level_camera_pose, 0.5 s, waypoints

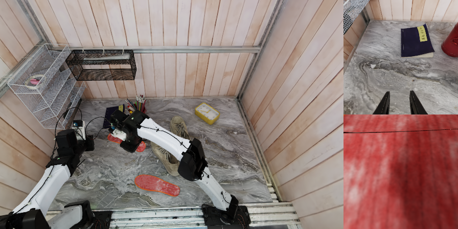R -187 716 402, -23 97 12, 42 -1 91, 16. L -413 720 457, -9 55 83, 99 1 11, 30. Camera 869, 0 76 64, 100 0 0
R453679351477597512542499591016 L397680364491555583599501511030

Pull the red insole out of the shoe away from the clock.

R453679350477597511541500591000 L397677365491552585599500510030
